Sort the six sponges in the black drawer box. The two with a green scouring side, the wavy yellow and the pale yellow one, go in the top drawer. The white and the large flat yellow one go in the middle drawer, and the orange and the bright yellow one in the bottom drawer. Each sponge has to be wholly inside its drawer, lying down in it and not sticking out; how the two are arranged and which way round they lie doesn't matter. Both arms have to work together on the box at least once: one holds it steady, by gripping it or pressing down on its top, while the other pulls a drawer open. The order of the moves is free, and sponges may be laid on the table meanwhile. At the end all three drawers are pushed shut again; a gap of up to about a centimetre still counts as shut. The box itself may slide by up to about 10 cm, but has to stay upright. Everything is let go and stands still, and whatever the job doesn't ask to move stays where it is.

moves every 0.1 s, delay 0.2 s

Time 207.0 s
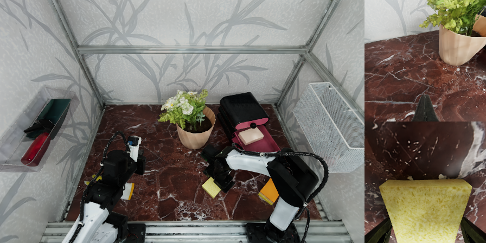C550 R540722338499600500567500426088 L458673354528543586595499470000

R500500500500500500483
hold
hold
hold
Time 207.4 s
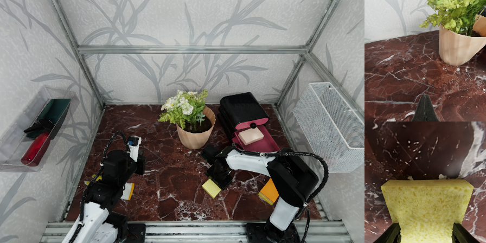C550 R540722338499600500567500426060 L458673354528543586595499470000

R500485500500500500507
R500470500
R506455504500502501500
R510442510501503502500
R523437518501507502500
R537438522499510500500
R546442523498512499500
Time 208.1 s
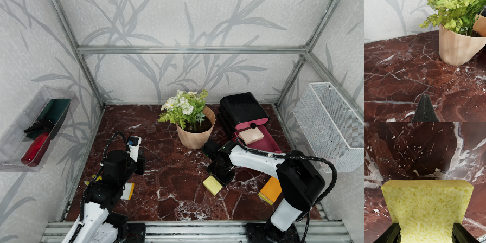C550 R541711340499600500566501425060 L458673354528543586595499470000

R548443522498511499500
R545455519498509499500
R543465517498507500500
R540474515498506500500
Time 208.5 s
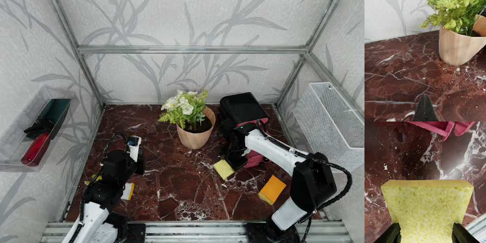C550 R554695351499600501552502415060 L458673354528543586595499470000

R527482509498503500500
R525489512499502500500
R528495516498503500500
R535496523499505500500
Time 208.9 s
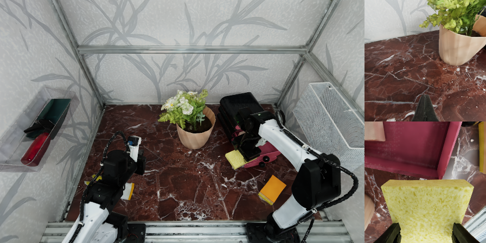C550 R566688356499600501543501410060 L458673354528543586595499470000

R527495519500504501500
R525494519501503501500
R528494520501503501500
R534494526501505501500
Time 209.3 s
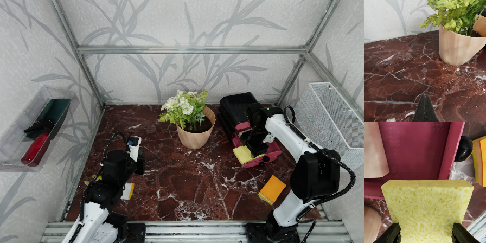C550 R576688361499600499537500407060 L458673354528543586595499470000

R527495520500504501500
R526497518500504501500
R527498519500504501500
R532499523500506501500
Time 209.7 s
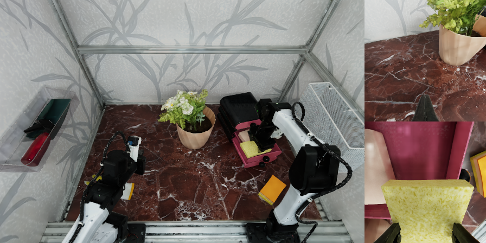C550 R585688368499600500530500405060 L458673354528543586595499470000

R527510519501504501500
R515519512
R505517506
R501519506
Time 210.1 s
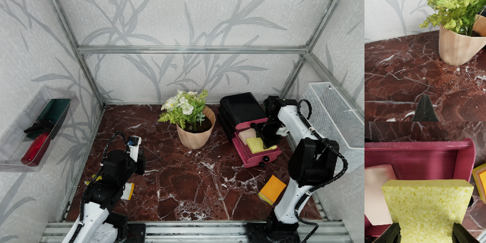C550 R594690374499600499523500403061 L458673354528543586595499470000

R501518506
R500518506
R501517505
R501512506
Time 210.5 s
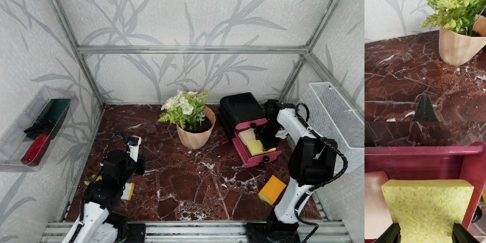C550 R595696374499600499523499403061 L458673354528543586595499470000

R501510506
R500509507
R500511506
R500512505
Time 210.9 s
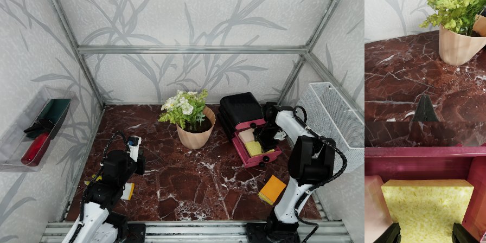C550 R595699374499600500523500403061 L458673354528543586595499470000

R500511504
R500507504
R500504504
R500503503
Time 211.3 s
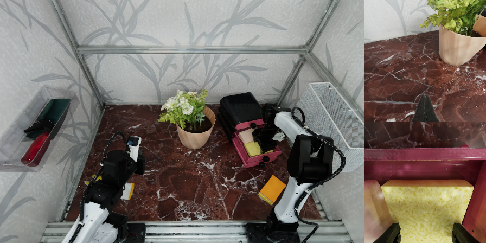C550 R595702375499600500523500403061 L458673354528543586595499470000

R500503502
R500503502
R500503501
R500502501
